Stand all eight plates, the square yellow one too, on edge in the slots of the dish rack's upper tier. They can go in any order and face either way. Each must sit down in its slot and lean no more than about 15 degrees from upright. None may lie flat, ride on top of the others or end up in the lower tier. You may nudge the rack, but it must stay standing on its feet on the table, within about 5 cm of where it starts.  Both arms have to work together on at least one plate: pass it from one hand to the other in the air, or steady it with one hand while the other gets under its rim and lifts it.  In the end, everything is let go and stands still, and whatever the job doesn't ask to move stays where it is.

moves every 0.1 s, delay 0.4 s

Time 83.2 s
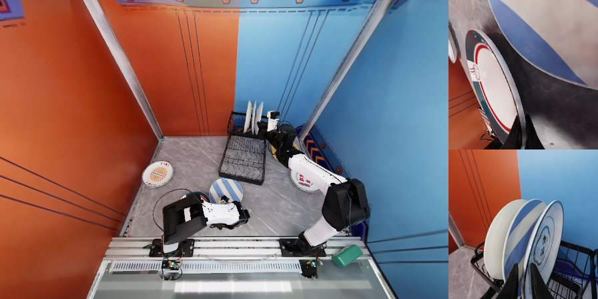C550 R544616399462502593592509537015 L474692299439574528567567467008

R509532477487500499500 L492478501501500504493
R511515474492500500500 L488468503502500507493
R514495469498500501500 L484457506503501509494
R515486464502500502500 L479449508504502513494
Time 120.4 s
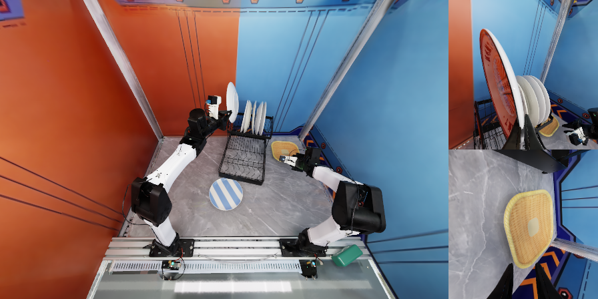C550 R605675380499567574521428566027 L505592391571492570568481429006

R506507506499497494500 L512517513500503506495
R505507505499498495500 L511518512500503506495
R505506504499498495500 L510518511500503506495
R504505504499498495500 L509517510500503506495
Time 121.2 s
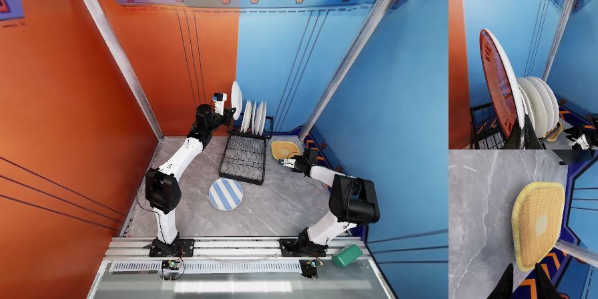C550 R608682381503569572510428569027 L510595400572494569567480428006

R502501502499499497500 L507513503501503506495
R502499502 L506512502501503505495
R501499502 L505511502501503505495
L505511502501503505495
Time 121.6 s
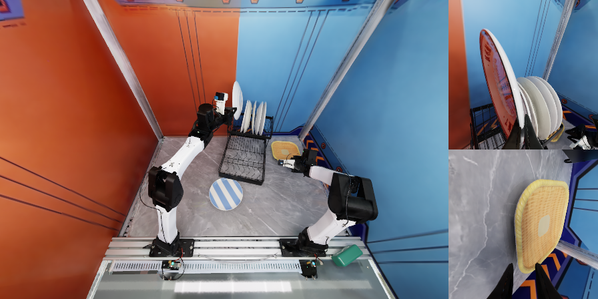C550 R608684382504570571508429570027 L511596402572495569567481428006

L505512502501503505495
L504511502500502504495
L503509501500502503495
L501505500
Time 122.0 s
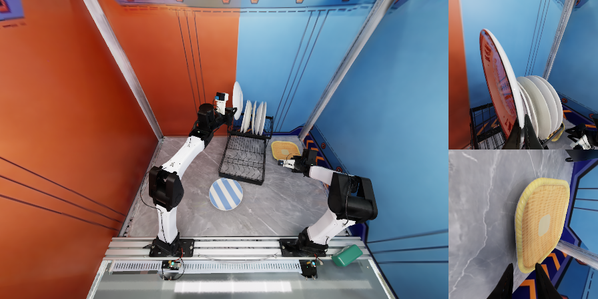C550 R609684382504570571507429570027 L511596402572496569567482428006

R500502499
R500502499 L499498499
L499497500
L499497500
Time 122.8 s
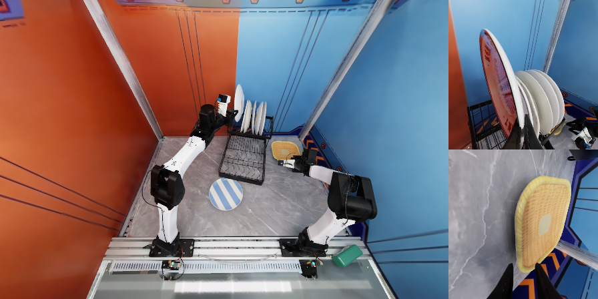C550 R609684382505571571505429570027 L513600403575499566566485426006

L499497500
L500497500
R500504504 L505511503499498501495
R500509508 L510524506498497502495
R501513511 L513536509498496504495
R502512512 L514545510497496505495
R501507511 L511547511496496505495
R501504513 L505546510496496506495
R501504513503500500500 L501539508498497506495
R501505513 L499531505500497505495
R500504509 L499522504501498504495
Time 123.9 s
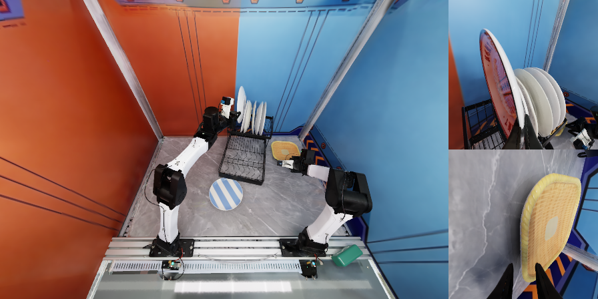C550 R610689384505572569506431572027 L517604403574500567566486426006

R499503509 L499520504501498504495
R499502509 L499520503500498504495
R499503510 L499522503500498504495
R499504510 L499525503499498504495
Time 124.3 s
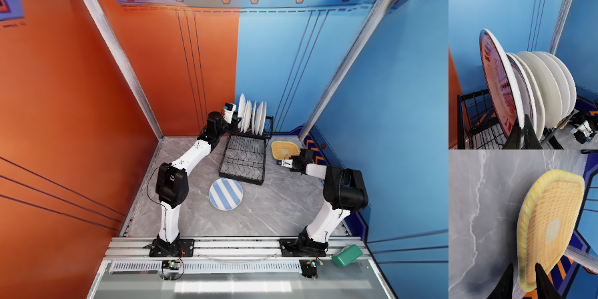C550 R610692388505572569506430572027 L518613404573505568568487428006

R498504509 L499526503499499504495
R498504509 L500525503499499504495
R498502507 L500522503499499503495
R497500505 L500520503499499503495
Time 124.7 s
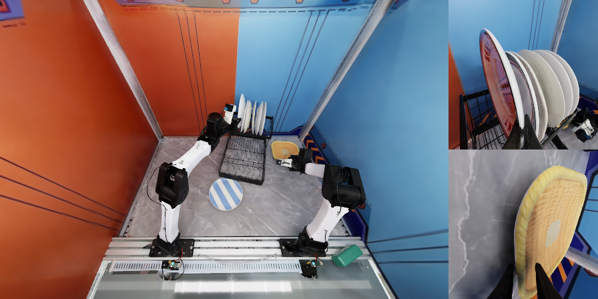C550 R611693390505571570506430571027 L518614405573505569569490428006

R497499504 L499519502498499502495
R497498503 L499518502
R497499503 L499518502
R497499503 L499518502498499502495
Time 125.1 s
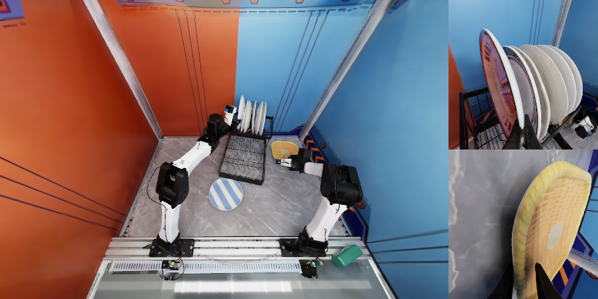C550 R611695391505571570506430571027 L518616405572506569569492428006

R497499502 L499516502
R497500501 L500510502
R498501501 L500504501
L500502500
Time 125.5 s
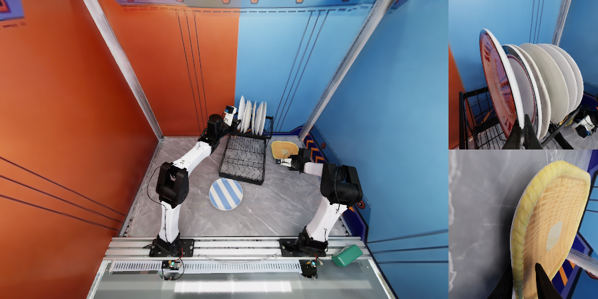C550 R611695392505571570506430571027 L518618405572506569569492428006

L500502500
L500502500
hold
L500502500
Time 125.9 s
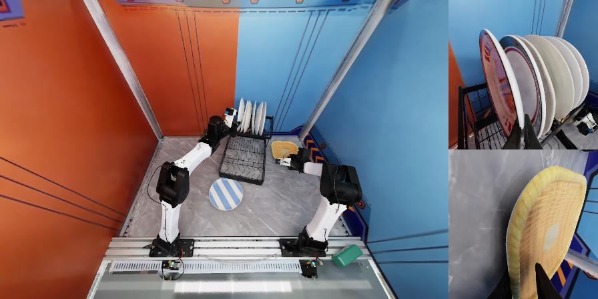C550 R610694392505570571505429570027 L518620405572508569570492429006

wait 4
R500500499500500500473 L500501500499500500514
R500500499500500500473 L500501500499500500510
R500500499500500500487 L500502500499500500507
R499502497498500500487 L500511500495500501500
R499503496498500500487 L500514500493500502500
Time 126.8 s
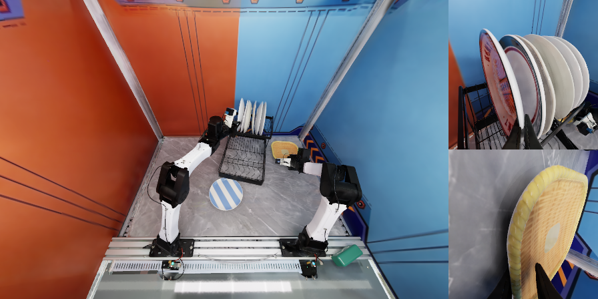C550 R610695392505570571506429570020 L518620405572508569570492429007

R499503496 L500515500493500502500
R499503496 L500527500489500503500
R499503496 L500536501486500504500
R499503496 L497545498484499505500
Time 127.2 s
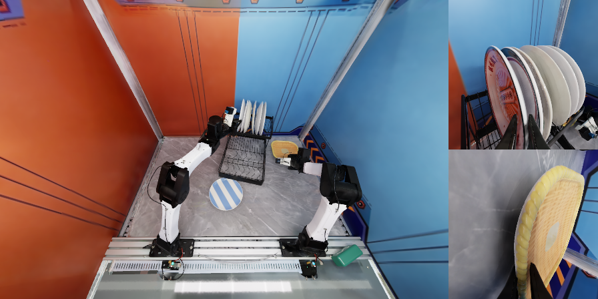C550 R610694393505569572506428569013 L518617405572502570570495428015

R499503496 L495551495482499506500
R499488497503500500490 L489544489485499505500
R499472497507500500490 L483528483489500503500
R499463497510500499490 L480508481494500501500
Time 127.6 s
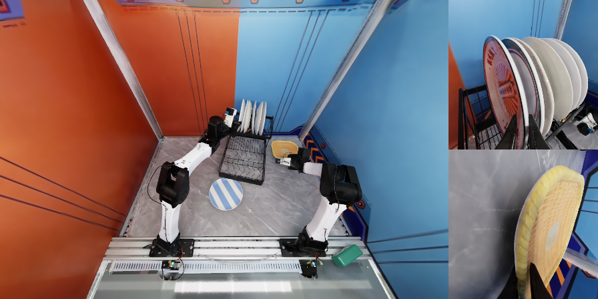C550 R610694393505569572506428569013 L518620405572508569570493429015

R500452500514500499490 L475500477497500500500
R500450503516500499489 L473490475500500498500
R501451505517500499491 L471479473504501497500
R502449511518500499491 L477476480505501497500
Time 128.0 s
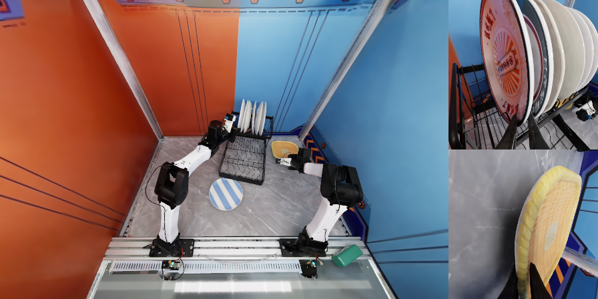C550 R610692392505568573506427568012 L516630402571518568571488430015

R503429516525500498491 L474466476509501496500
R503412518531500497491 L469461469511502495500
R503418518529499497491 L474470474509502496500
R504429520526499498491 L484474484508502497500
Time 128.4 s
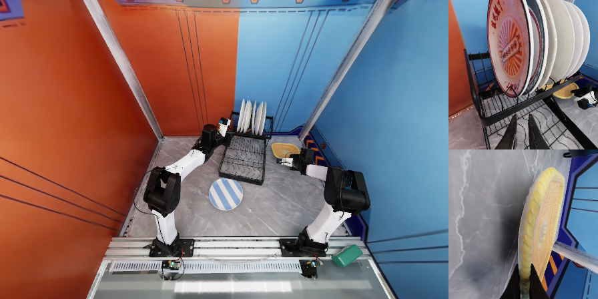C550 R610687388505566575506425566009 L508631395570520569571487431015

R503444520522499498491 L495483493506502498500
R503455517519499499491 L499497496
R504456517518499498491 L499500496
R504456517518499498491 L499500496
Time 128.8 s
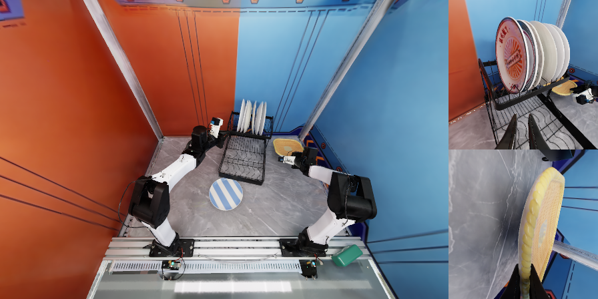C550 R609677388506559580506419559009 L500622388570512570571489431015

R504457516517499498491 L498499497
R504460515516500498491 L498497498
R503466513514500498491 L498495499
R504475511511500498491 L498495499
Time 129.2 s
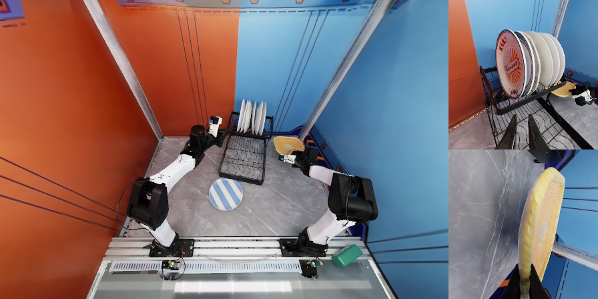C550 R609675389506557582506418557009 L500621387571510570570490430015

R503484508507500499491 L498496499
R503490505504501499491 L499498500
R503494503
R502496503 L500502501
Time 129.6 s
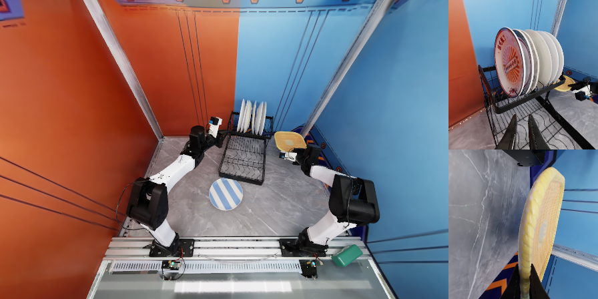C550 R609668392505549587505413549009 L500621387572510569570491429015

R502497502 L500502501
R502498501 L500502501
L500502501
R501502499 L500502501
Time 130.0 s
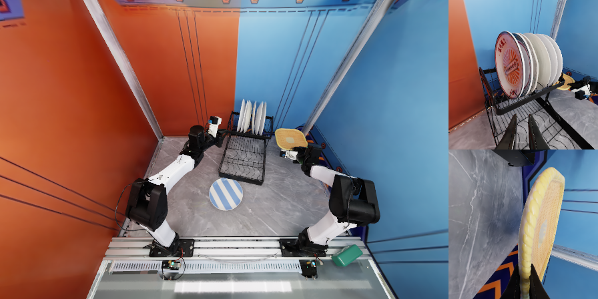C550 R609665393505545589504411545009 L500619386572509569570491429015

R501502499 L500502500
R501502499 L500502501
R500502499 L500502501
R500502499 L500502501
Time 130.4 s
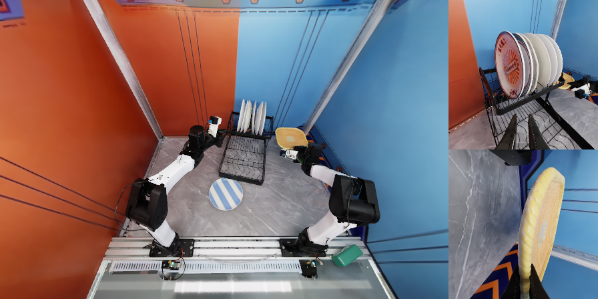C550 R609664394506544590504410544009 L500619386572509569570491429015

R500502499 L500502500
R499502500
R500502500
R496488495503501506491 L504509491497497506513
R492474491506503513491 L508517482496495512513
R491474491506503512491 L507516481496495511507
R486469489507502516491 L510516476496495514500
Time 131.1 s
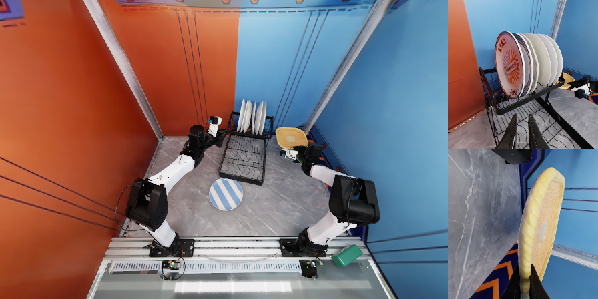C550 R610664394506544590504410544009 L500619386572509569570491429015

R483473487507501519491 L509518475495493516500
R484487489503500516491 L505517481495493514500
R480486488503500518491 L506521478494493516500
R475485488503499520491 L505525476493493518500
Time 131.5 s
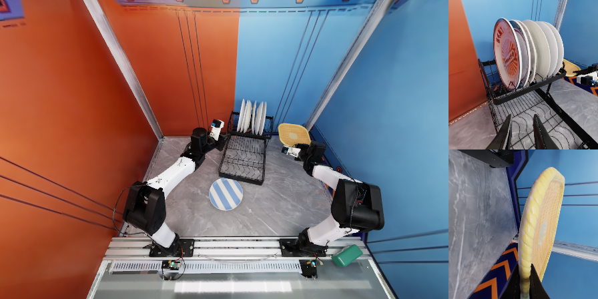C550 R609655392507538592513408537009 L501623382569517571572495431028

R477492490501498517491 L502522480494494515500
R474487489502498518491 L503522476493494516500
R474484489503498520491 L503523474493493518500
R478491491501498517491 L501519479494494515500
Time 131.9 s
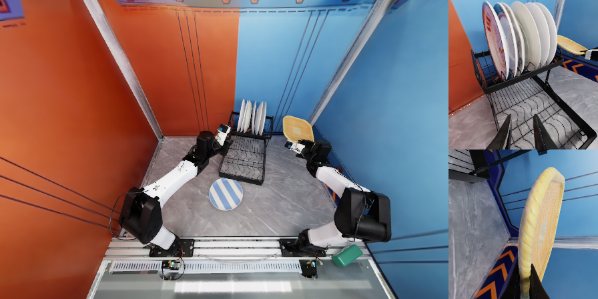C550 R607644390505530595528408527009 L505627376563528573575502434028

R477484490502497518491 L503518476494495516500
R477480489502497520491 L502517474494494517500
R479485491501497517491 L500511479496494515500
R478477490501498518491 L502508476496494516500
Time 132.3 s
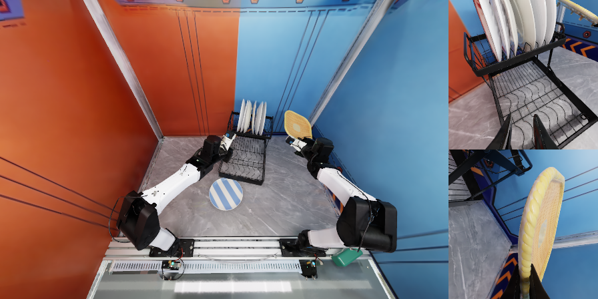C550 R602635388500524597543413522009 L507634369554542573577510437028

R479470489501499521491 L502507474497493517500
R483476492501499517491 L500503481498494513500
R480474490503499518491 L501510476497494515500
R476476490503499520491 L499515474496492518500
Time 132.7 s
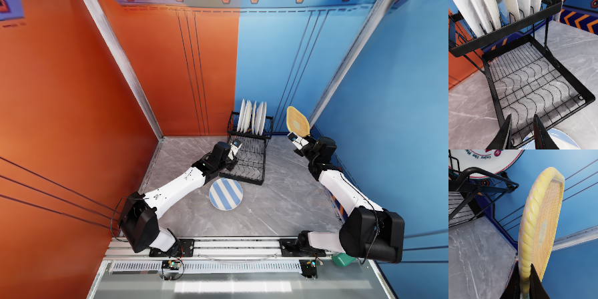C550 R597629385497520598558420519009 L510642361545556570576517437028

R471476489503498523491 L500520469496491521500
R470472488504497525491 L503526465496491523500
R481478492504499518491 L497524477497492518500
R483478492504499518491 L493526479497491519500
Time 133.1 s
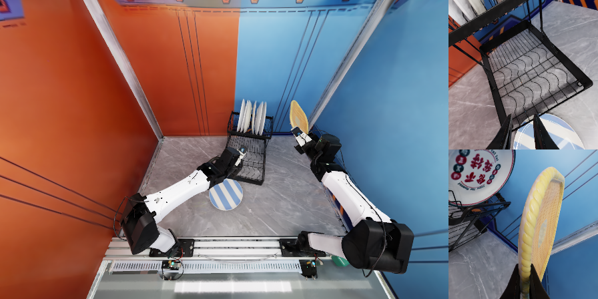C550 R592620382493516598571431516009 L512645353535563569574527438028

R482479492503499519491 L493525477498491519500
R483482494503499516491 L496520480499492516500
R481477492504497517491 L499523474499493517500
R481474491505497519491 L497524473500492519500
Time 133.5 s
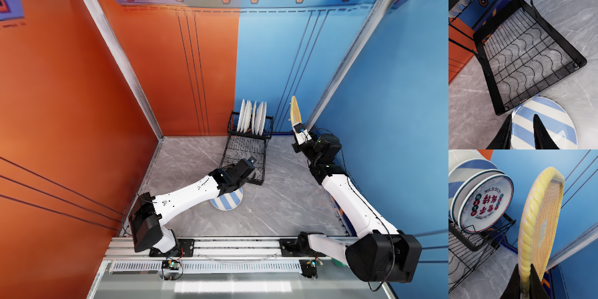C550 R584612378487510599584447516009 L515651342521571567570537439028

R484479493504498515491 L496518480501493516500
R482476492505497517491 L495520477501494518500
R481472492505496519491 L493520474501493519500
R479468492505495523491 L495521472502494521500
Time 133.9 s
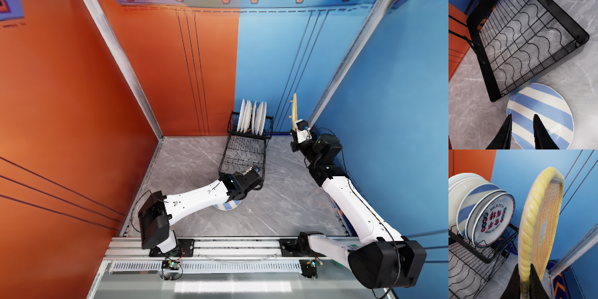C550 R579608375484506599591462517009 L515658335507575566565546440028

R477463492506494524491 L494522468503495523500
R477462501505494525491 L491521468503495525500
R478463511504493525491 L488518471505495525500
R483476528502495518491 L486516475506496524500
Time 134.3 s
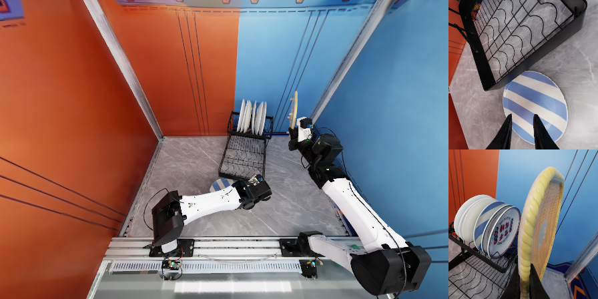C550 R573603373480502598596479519009 L517665327494576564560554441028

R487493540500496511491 L484515479507497523500
R488509543497496505491 L484512483507497521500
R490516538496497501491 L486510490507498517500
R493513530498497499491 L487509495506499514500
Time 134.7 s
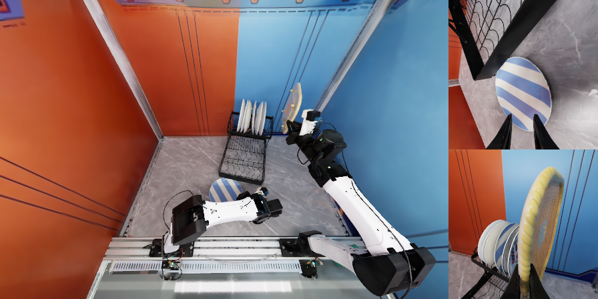C550 R567590372475492597597502525009 L519674317479574564549564441028

R495507523 L488507498506500512500
R495504519501498498491 L489507499506500512500
R497503517502499497491 L488507498505501512500
R498503515502499497491 L488507497505501512500
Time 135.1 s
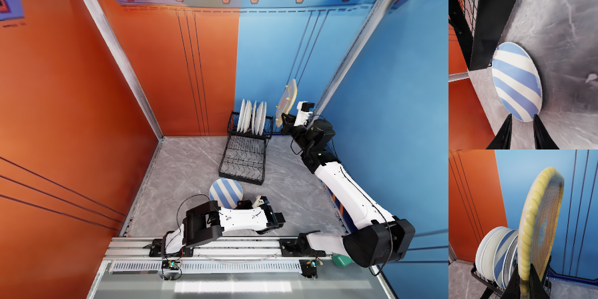C550 R564592384474494596596510527009 L517680311467569564541572444028

R498505514501499497491 L489505497505501511500
R498505515501500497491 L489505498505501511500
R498505515501500497491 L488506498504502512500
R498506515501500497491 L488505498504502512500
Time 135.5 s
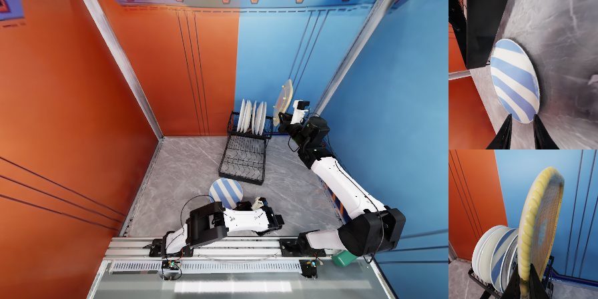C550 R563594389473495596596510528009 L516683311464567565539574445028

R498505512501499497491 L489503498504502511500
R498504509502499497491 L490502498504502510500
R498502507502499497491 L490500498504502510500
R498502507502500497491 L490500499504501509500
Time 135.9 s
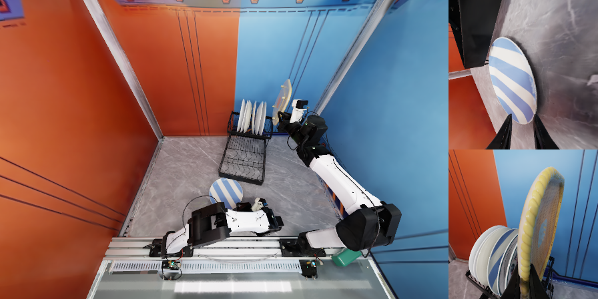C550 R563595391472496596596510528009 L516685311463566565538575446028

R498502507502500497491 L490500499504501509500
R498502507502500497491 L490500499504502509500
R498502506502499497491 L491499498503502509500
R499501503 L492498499502501507500
L495497500501500504500
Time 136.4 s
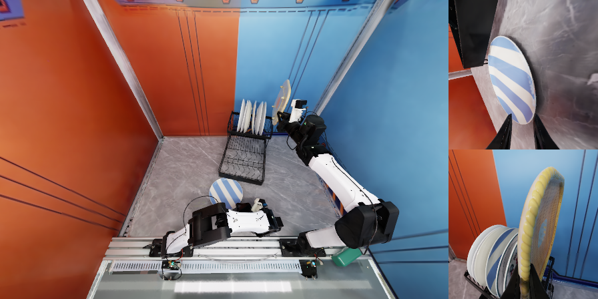C550 R563595392472496596595510528009 L516686311462565566537576446028

R500498500 L497498501
hold
hold
hold
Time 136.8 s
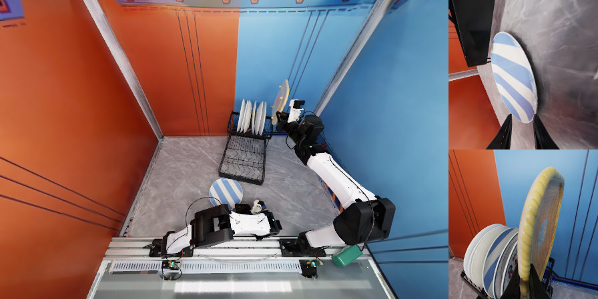C550 R562596394472496596596508529009 L514686310459561568531580448028

hold
hold
hold
R497508500498500501491 L501502501
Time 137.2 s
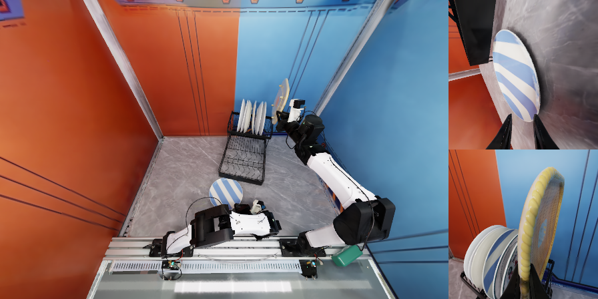C550 R562596394471495596596507529009 L513686310458560568529580448028

R495514500498499503491 L500505502
R493521501498499502491 L500507503
R493529503497499502491 L499509504
R492536504496499501491 L498511505
R491539505495499500491 L497512506
R490538504496499500491 L497512507
R490535503497500500491 L497512508
R492530501498500501491 L498512508
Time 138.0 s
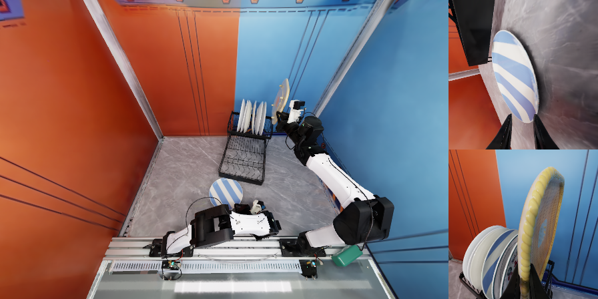C550 R562597394472493596596506529009 L513687310459560569530580448028

R495527500 L498512508
R497524499499500503491 L498512508
R498523498499500503491 L497512508
R498524498498500504491 L497509508
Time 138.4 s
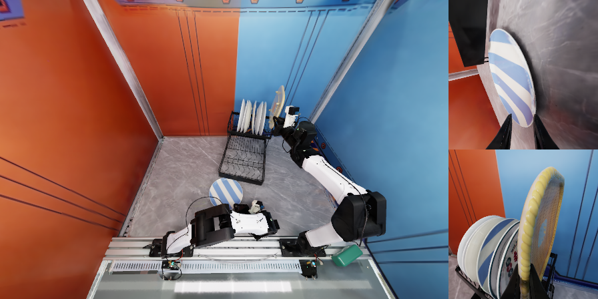C550 R561606396471495596595507529009 L512689311459560568530580448028

R499525499498500504491 L497507508
R499525499497500504491 L497506509
R499526499497500504491 L496505509
R499525499497500504491 L497504508
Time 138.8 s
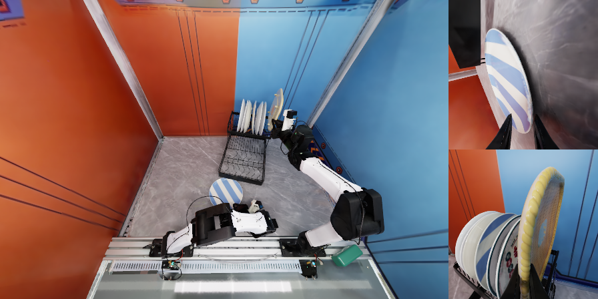C550 R561610396471494595595507530009 L512691312459560568530580448028

R500525499497500504491 L497503508
R500523499497500503491 L498502507
R500523499497500503491 L498501507
R499523498497500503491 L498501507
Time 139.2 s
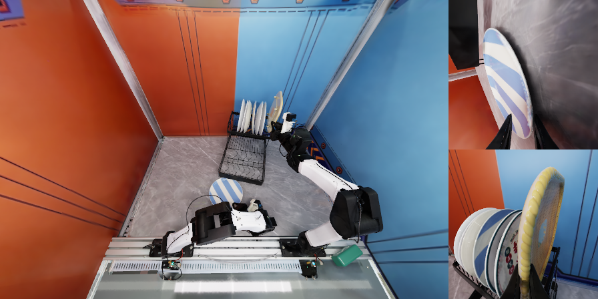C550 R561613396471493595595509530009 L511693314458560568530580448028

R499523498497500503491 L498500507
R499523498496500503491 L498500506
R499522499495500502491 L498499506
R498522499495500502491 L498499505
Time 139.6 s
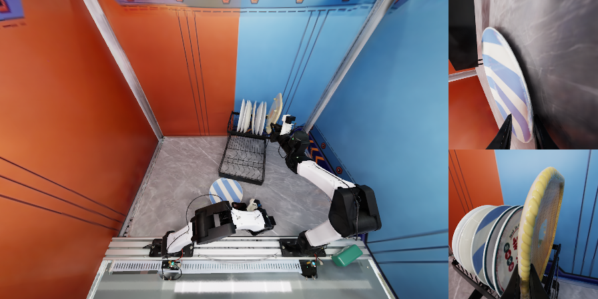C550 R561615396471491595595510530009 L510693315458560568529580447028

R498521499494500502491 L498499505
R499521499494500502491 L498500505
R499521499494500502491 L498500505
R499520499494500501491 L499500504
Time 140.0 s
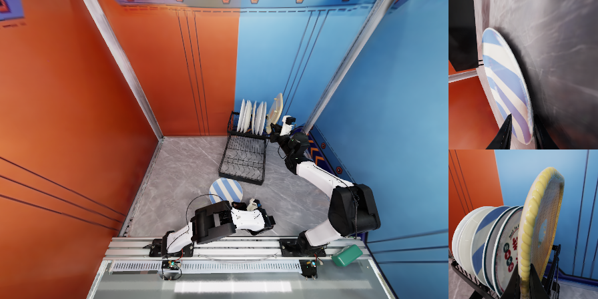C550 R561616396471489595595511530009 L510694315458560568529580448028

R498513499496499501491 L500500503
R498506499
hold
L501500498
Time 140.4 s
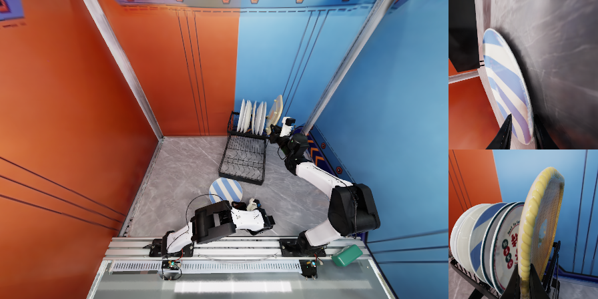C550 R561619396472491596595513529009 L510694316458559569528581448028

L501500498
L501500498
L501500498
L501500498
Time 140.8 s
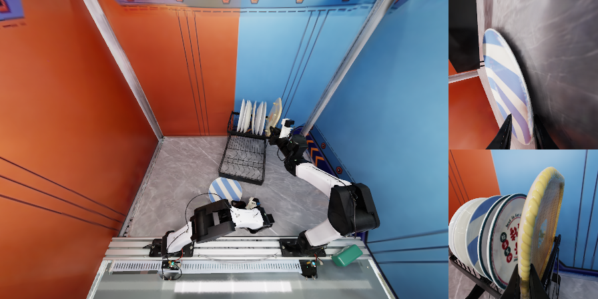C550 R561621396472493596595514529009 L509694317458559569529581448028

L501499498
L501500498
L501500498
R499499500500500499514 L501499499500500500472
R499499500500500500510 L501500499500500500472
R500499500500500500508 L500497500502501501490
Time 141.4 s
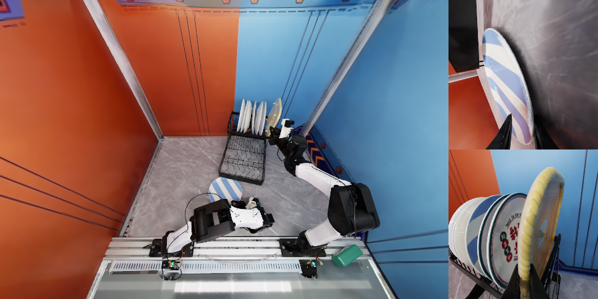C550 R561621396472494596595514529009 L509694317458560569529580448028

hold
R500502500
R500502500
R500512501495500499500
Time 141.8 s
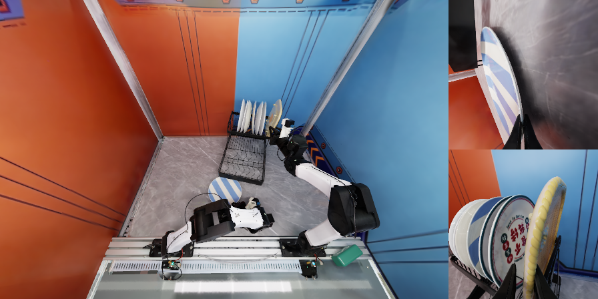C550 R561621396472492596595514529020 L509694316458561568530580447005

R500523502491500499500
R501532498488500499500
R502540494485500499500
R506535483487500499500 L498499496
R509526472490500499500 L495498492
